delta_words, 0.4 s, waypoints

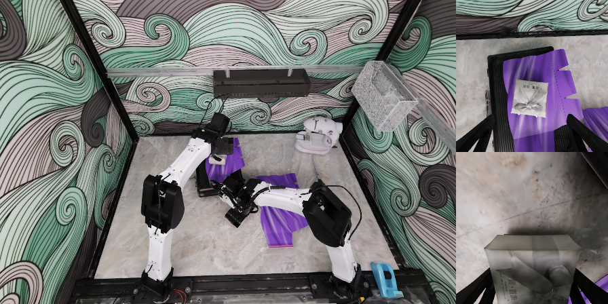R 38 863 376, -12 99 11, 66 0 75, 78. L -52 704 608, 2 82 57, 100 -1 -3, 92. Camera 884, -1 77 64, 100 1 0

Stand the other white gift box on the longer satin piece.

R left 2 up 2 away 2 tipaway 0 close 10 L open 1
